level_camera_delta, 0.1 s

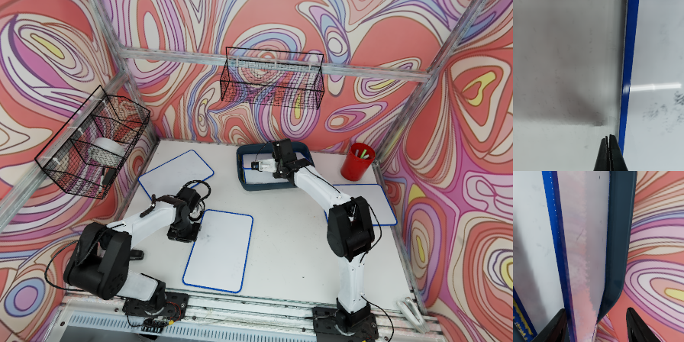R 109 725 632, -6 67 74, -7 -74 67, 53. L -228 851 348, 0 100 0, 99 0 -15, 0. Camera 881, 2 78 63, 100 -3 0

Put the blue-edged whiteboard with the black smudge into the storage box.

R507509463471506497506 L500500500500500500500
